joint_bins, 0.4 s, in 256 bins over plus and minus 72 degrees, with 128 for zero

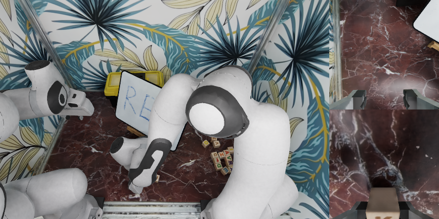R joints 26 27 34 -143 -32 137 59, 161 23 32, -10 -39 -92, 97 -26 1, 29. L joints 17 -33 -10 -163 -6 131 59, 329 354 263, 0 0 -100, 0 -100 0, 44. Camera -102 -45 882, 62 0 -79, 2 -100 2

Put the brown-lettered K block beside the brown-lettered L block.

128 128 128 128 128 128 128 0 128 128 128 128 128 128 128 142
